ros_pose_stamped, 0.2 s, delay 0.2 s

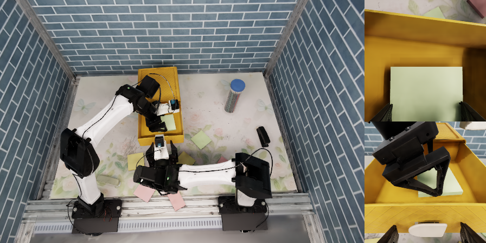R 209 24 191, 95 6 -32, 7 -100 2, 69. L 317 23 185, 3 -44 -90, -98 -17 4, 76. Camera -144 -44 986, 50 -2 -87, -3 -100 0
right_pose: {position: {x: 0.2087, y: 0.0244, z: 0.1912}, orientation: {x: -0.810, y: -0.033, z: -0.585, w: 0.014}}
right_gripper: {position: 0.0690}
left_pose: {position: {x: 0.3174, y: 0.0233, z: 0.1847}, orientation: {x: 0.748, y: -0.625, z: 0.157, w: 0.160}}
left_gripper: {position: 0.0756}

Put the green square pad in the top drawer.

right_pose: {position: {x: 0.2087, y: 0.0244, z: 0.1911}, orientation: {x: -0.811, y: -0.034, z: -0.584, w: 0.015}}
right_gripper: {position: 0.0697}
left_pose: {position: {x: 0.3156, y: 0.0218, z: 0.1770}, orientation: {x: 0.740, y: -0.631, z: 0.169, w: 0.160}}
left_gripper: {position: 0.0346}
